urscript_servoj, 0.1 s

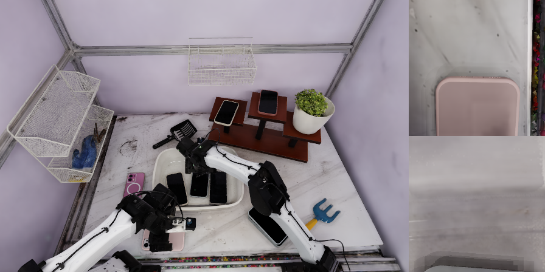R joints 47 145 127 -57 17 46, 405 64 25, 38 -2 -93, -3 -100 1, 76. L joints -36 58 38 -59 13 54, 118 168 76, 0 -29 -96, -100 3 -1, 88. Camera -116 57 878, 64 -1 -77, -2 -100 0
servoj([0.8247, 2.5221, 2.2191, -1.0005, 0.2936, 0.8072]) # right
rq_move(38) # right
servoj([-0.6317, 1.0121, 0.6627, -1.0379, 0.2291, 0.9388]) # left
rq_move(2) # left

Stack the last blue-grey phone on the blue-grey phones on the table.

servoj([0.8344, 2.5547, 2.2841, -1.0043, 0.2799, 0.7269]) # right
rq_move(75) # right
rq_move(0) # left
